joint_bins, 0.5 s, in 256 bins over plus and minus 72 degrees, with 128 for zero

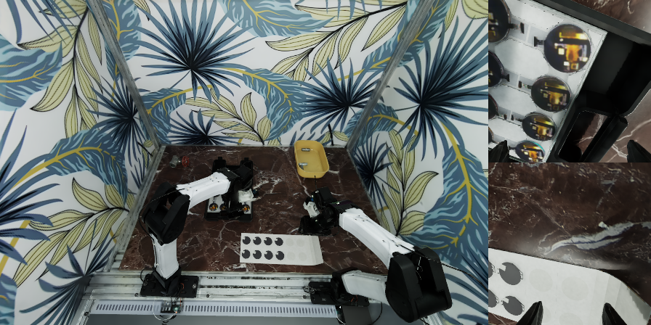R joints 16 70 41 -50 -12 13, 202 -209 68, 10 25 -96, 9 -97 -24, 47. L joints -37 106 78 -56 -6 32, 297 97 69, 12 2 -99, -93 -35 -12, 90. Camera -145 32 870, 66 2 -75, 4 -100 1

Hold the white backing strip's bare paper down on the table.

122 136 123 135 124 129 131 98 131 120 122 129 143 247
